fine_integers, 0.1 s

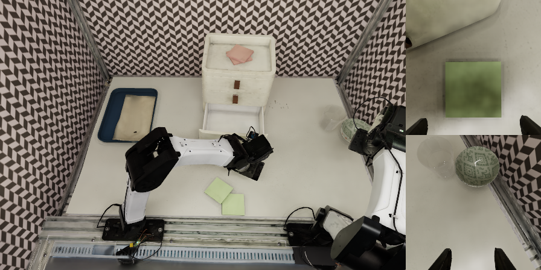R 231 -428 190, 52 -29 -80, -48 -88 0, 44. L 226 -65 51, 39 -18 -90, -42 -91 0, 93. Camera -198 47 859, 57 4 -82, 3 -100 -2
23062,-42839,19034,27529,-7066,9056,4434,22562,-6534,5128,29069,-6492,6541,9295

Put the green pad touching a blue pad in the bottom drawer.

23059,-42832,19016,27533,-7064,9050,4458,23058,-7028,2856,29073,-6633,6434,9380
